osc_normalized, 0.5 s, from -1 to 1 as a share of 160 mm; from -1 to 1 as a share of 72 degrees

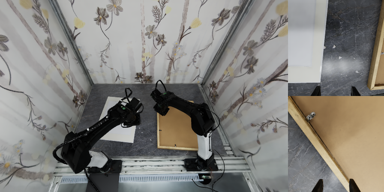R 353 -74 83, 18 -5 -98, -62 -78 -8, 30. L 231 118 158, 23 -21 -95, 0 -98 21, 37. Camera -137 74 880, 64 -2 -77, -2 -100 1

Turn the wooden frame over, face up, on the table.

[-0.189, 0.051, -0.112, -0.082, -0.059, 0.298, 0.36, 0.142, 0.468, 0.384, -0.299, -0.269, -0.021, 0.04]
